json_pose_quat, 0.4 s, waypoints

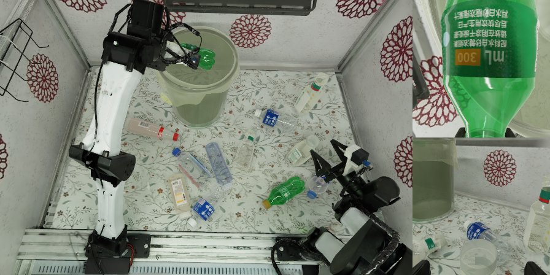R 279 -339 179, 88 48 -1, 48 -88 1, 76. L 522 156 337, 73 -13 -67, -63 25 -74, 29. Camera -25 38 860, 44 -1 -90, 1 -100 2
{"right": {"position": [0.279, -0.339, 0.179], "rotation": [0.169, -0.687, -0.180, -0.683], "gripper": 0.076}, "left": {"position": [0.522, 0.156, 0.337], "rotation": [0.285, -0.537, 0.739, -0.292], "gripper": 0.029}}

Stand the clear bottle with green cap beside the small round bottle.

{"right": {"position": [0.279, -0.354, 0.189], "rotation": [0.199, -0.744, -0.093, -0.631]}, "left": {"position": [0.542, 0.136, 0.317], "rotation": [0.338, -0.484, 0.770, -0.244], "gripper": 0.016}}
